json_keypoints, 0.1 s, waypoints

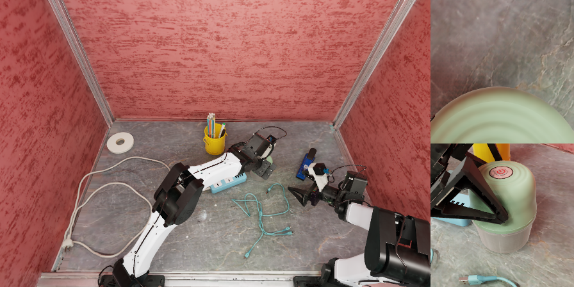R 327 -260 123, 65 69 -32, 73 -69 -2, 95. L 430 -139 93, 49 -47 -74, -70 -71 -2, 94. Camera -127 56 885, 64 -1 -77, 0 -100 1
{"right": {"points": [249.8, -343.0, 161.2, 285.4, -220.3, 123.8, 369.1, -299.4, 121.4]}, "left": {"points": [371.3, -83.4, 180.9, 390.2, -180.0, 91.6, 470.4, -98.7, 93.6]}}

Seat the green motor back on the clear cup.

{"right": {"points": [250.7, -343.0, 160.5, 285.6, -220.0, 123.0, 370.1, -298.9, 121.3]}, "left": {"points": [361.3, -73.4, 200.9, 379.7, -170.5, 111.6, 460.8, -88.3, 113.6]}}
